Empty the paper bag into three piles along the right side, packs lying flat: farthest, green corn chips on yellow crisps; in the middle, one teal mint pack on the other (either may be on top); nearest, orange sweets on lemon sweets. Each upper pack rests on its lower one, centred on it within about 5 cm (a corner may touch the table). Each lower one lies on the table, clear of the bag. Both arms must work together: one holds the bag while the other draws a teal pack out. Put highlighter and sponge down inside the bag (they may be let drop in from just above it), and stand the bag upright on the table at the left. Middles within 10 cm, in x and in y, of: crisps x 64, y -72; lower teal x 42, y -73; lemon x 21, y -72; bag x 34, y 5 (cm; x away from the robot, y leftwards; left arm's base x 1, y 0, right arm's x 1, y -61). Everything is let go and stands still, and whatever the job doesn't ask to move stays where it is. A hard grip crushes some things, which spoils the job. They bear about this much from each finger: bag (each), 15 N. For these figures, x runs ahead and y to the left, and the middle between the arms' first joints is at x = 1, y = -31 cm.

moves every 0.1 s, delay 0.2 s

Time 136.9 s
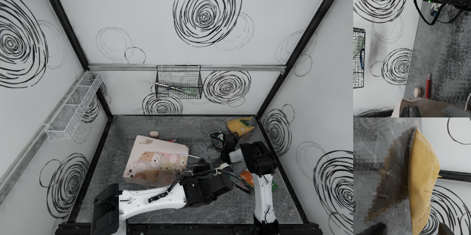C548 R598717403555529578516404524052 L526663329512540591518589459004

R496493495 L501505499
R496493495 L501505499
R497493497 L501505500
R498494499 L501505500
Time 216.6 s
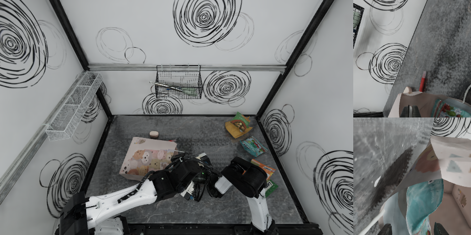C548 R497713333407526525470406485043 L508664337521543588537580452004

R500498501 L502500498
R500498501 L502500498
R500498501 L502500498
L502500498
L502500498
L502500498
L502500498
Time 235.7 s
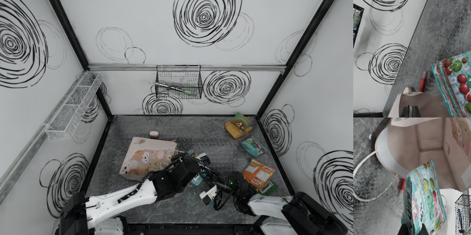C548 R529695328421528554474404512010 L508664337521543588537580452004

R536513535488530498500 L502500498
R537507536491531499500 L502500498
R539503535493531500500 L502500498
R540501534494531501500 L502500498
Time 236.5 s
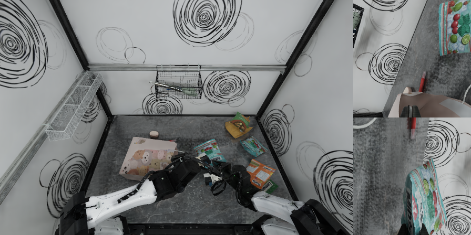C548 R548696346456537582485407534010 L508664337521543588537580452004

R546502527495532501500 L502500498
R546504525495532501500 L502500498
R547503523495532501500 L502500498
R547502521496532501500 L502500498
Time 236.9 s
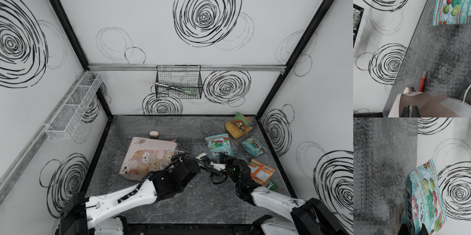C548 R559692355480537591497407537010 L508664337521543588537580452004

R547501520496533502500 L502500498
R547503519496533502500 L502500498
R548505518496533502500 L502500498
R549506516496533501500 L502500498
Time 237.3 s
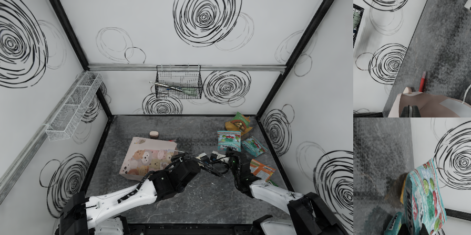C548 R571690363505537593510407537010 L508664337521543588537580452004

R549508514496533501500 L502500498
R549508513496533501500 L502500498
R549510512497533501500 L502500498
R549512510497533501500 L502500498
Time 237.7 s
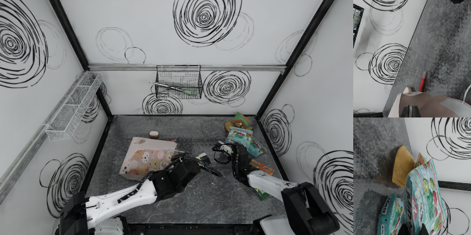C548 R584689370529539587522408533010 L508664337521543588537580452004

R547515508497532500500 L502500498
R542515505497529500500 L502500498
R536515502497525499500 L502500498
R531514499497522499500 L502500498
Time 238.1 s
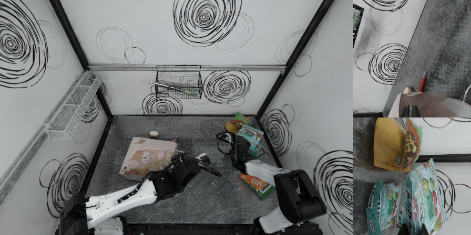C548 R597690377551540576533409525010 L508664337521543588537580452004

R526514497497519498500 L502500498
R522513496496516498500 L502500498
R519513495496514497500 L502500498
R517512495496513497500 L502500498
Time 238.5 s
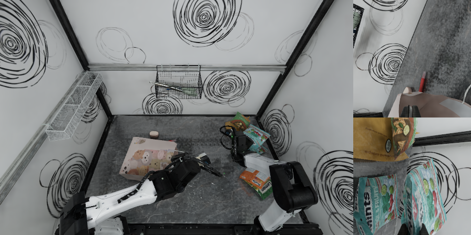C548 R605692379563540566538410519010 L508664337521543588537580452004

R517512495496512497500 L502500498
R516512495496512497500 L502500498
R516511495496512497500 L502500498
R513510494496510497500 L502500498
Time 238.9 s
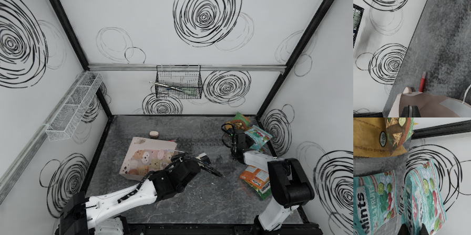C548 R608693380567541563540410516010 L508664337521543588537580452004

R511510493496508497500 L502500498
R509510492496507497500 L502500498
R508509492495507496500 L502500498
R507509492495507496500 L502500498
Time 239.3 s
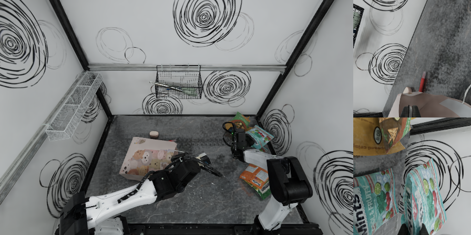C548 R610693381569541560541410514010 L508664337521543588537580452004

R507509492495506496500 L502500498
R506508493496505497500 L502500498
R504505494497504498500 L502500498
R502502497 L502500498
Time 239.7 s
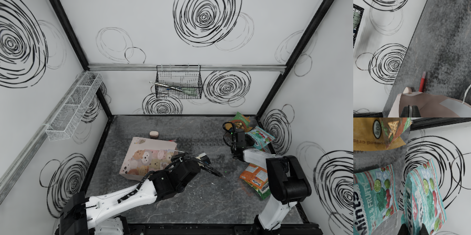C548 R611694380571541557540410515010 L508664337521543588537580452004

L502500498
L502500498
L502500498
L502500498
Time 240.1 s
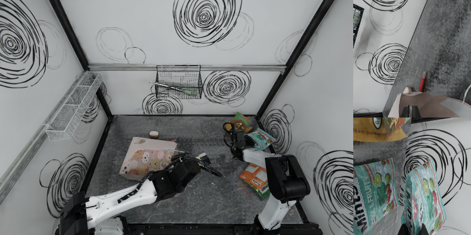C548 R612695379574541554539409516010 L508664337521543588537580452004

L502500498
R501511501 L493491505499500494500
R502522500 L484481513498498490500
R502530500 L478474519497497487500
R502529498 L474464521498496485500
R502524498 L473454521500495483500
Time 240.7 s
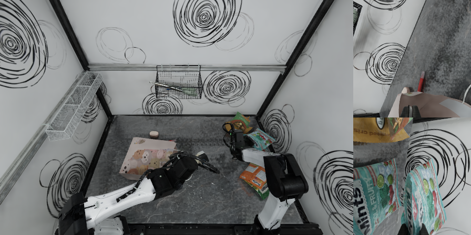C548 R612698379574541553539409516010 L506664340522546586539577449004

R502518499 L474447521502494480500
R502510499503499500522 L475439522505493477500
R502507498502499500522 L476431523508492474500
R502506496501499500512 L476426524511491473500
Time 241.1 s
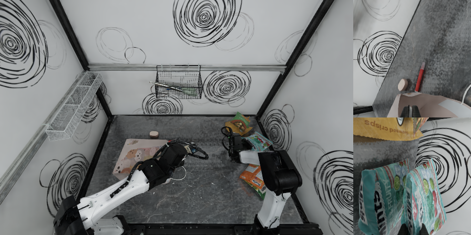C548 R612705380574541553539409516014 L496664347519554582544570444003

R501508495 L485431516512493476500
R501510494497498500500 L484432516514492476500
R501511493496498500500 L480430519514491476500
R500510494496498500500 L482432517515491478500
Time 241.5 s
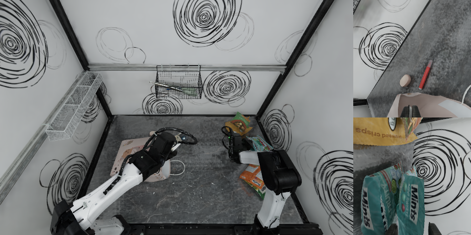C548 R612704380574539555539409512031 L489659353518555581555562445003

R499506497 L479431519516490478500
R495503497 L478430519516490478500
R495503498 L484432516516492479500
R491502496 L479429520517490478500
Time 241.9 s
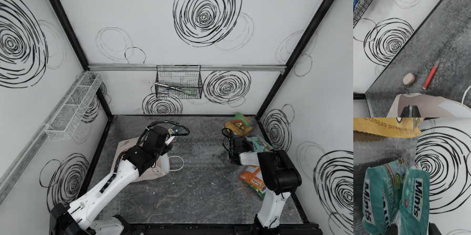C548 R612706378575539554538409514031 L482656358517555582565557449003

R489500494 L479431520517490479500
R485499490 L472428524517487478500
R486498491 L479434519517490481500
R484495488 L478434518517490481500
